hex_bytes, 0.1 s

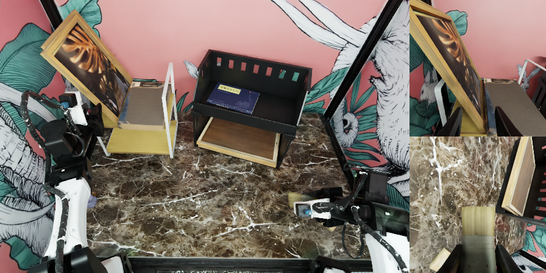R 321 680 304, -36 77 52, -3 -57 82, 37. L -339 503 524, 2 -2 100, 100 -2 -2, 39. Camera 880, 0 77 63, 100 0 0

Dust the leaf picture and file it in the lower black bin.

800800800800800800FFF86878283282281676C922
